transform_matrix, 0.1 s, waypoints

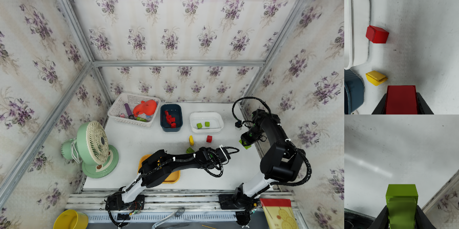R 289 -398 126, 0 0 -100, 46 -89 0, 31. L 241 -151 85, 60 -14 -79, -80 -21 -57, 31. Camera -123 64 889, 64 -1 -77, -1 -100 1
right matrix: 0.888 0.459 -0.001 0.289 0.459 -0.888 -0.004 -0.398 -0.003 0.003 -1.000 0.126; gripper: 0.031
left matrix: 0.081 -0.796 0.600 0.241 -0.968 -0.206 -0.143 -0.151 0.237 -0.570 -0.787 0.085; gripper: 0.031

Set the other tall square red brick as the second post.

right matrix: 0.887 0.461 -0.003 0.288 0.461 -0.887 -0.011 -0.397 -0.007 0.008 -1.000 0.126; gripper: 0.000
left matrix: 0.184 -0.716 0.674 0.259 -0.895 -0.405 -0.186 -0.170 0.406 -0.569 -0.715 0.073; gripper: 0.000
